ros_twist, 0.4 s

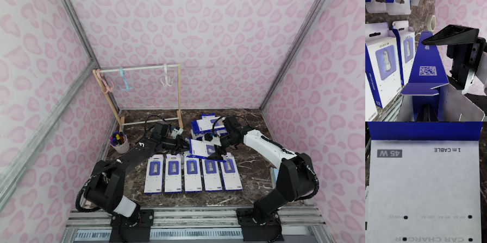R 279 -72 163, -4 75 -66, 100 4 -1, 89. L 277 24 194, 2 -93 -38, 4 -38 93, 0. Camera -119 65 876, 64 -1 -77, -1 -100 0

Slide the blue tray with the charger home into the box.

right_twist: {linear: {x: -0.002, y: 0.001, z: -0.002}, angular: {x: 0.00, y: 0.00, z: 0.01}}
right_gripper: {position: 0.087}
left_twist: {linear: {x: -0.002, y: -0.003, z: 0.002}, angular: {x: 0.00, y: 0.01, z: -0.01}}
left_gripper: {position: 0.000}
